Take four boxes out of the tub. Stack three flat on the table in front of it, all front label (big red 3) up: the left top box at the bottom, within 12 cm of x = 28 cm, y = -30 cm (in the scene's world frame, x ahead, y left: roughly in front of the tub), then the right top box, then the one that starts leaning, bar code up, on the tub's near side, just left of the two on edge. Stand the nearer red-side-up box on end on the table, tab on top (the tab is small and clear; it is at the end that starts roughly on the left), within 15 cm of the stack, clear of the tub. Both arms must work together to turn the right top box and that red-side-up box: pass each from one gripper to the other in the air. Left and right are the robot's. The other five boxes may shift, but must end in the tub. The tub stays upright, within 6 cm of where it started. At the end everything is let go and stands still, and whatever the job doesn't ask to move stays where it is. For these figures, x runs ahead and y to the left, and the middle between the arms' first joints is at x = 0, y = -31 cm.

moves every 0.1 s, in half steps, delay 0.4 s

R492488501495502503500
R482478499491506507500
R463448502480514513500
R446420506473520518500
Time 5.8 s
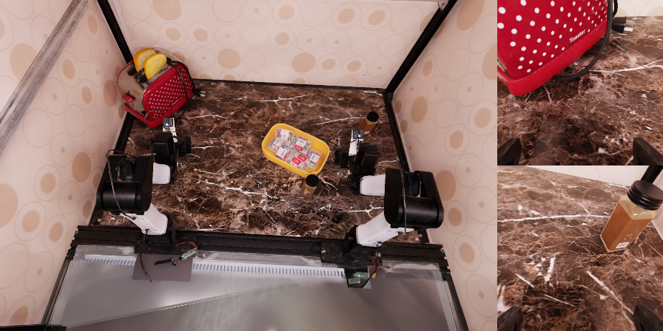C561 R599717386518546587598480491089 L429716398492546588599509505089

R436422498464526523500
R434450480452532525500
R431502461442534523500
R432528455440534521500
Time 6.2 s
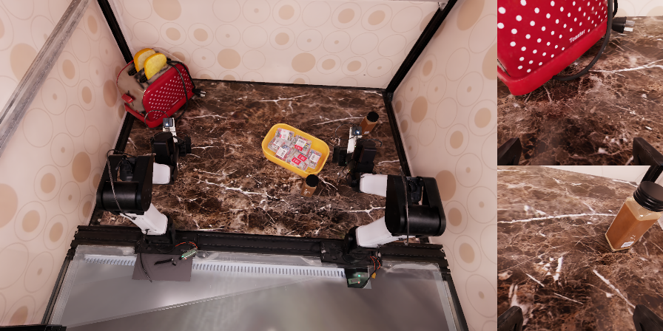C561 R595712387517550585598483490089 L429716398492546588599509505089

R449544453447530514500
R450540458451530513500
R445524465455530513500
R443510477464526513500
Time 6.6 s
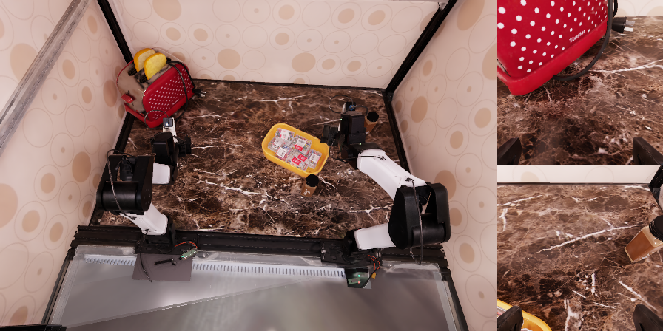C561 R580697391516563576599495484089 L429716398492546588599509505089

R437510476464526513500
R436516470462528512500
R440518472464524513500
R444522471466522513500
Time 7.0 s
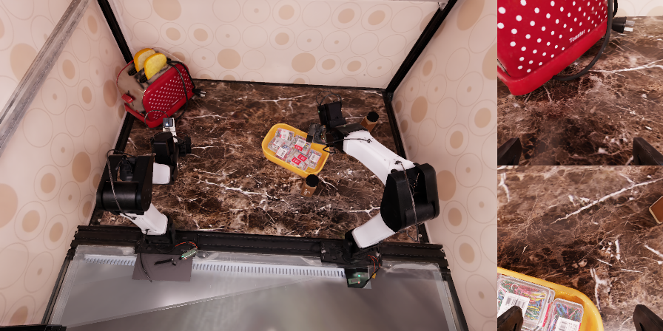C561 R568700389516579559597499474089 L429716398492546588599509505089

R456522469468520509500
R460518473472516508500
R464516474475514506500
R470512475479510505500
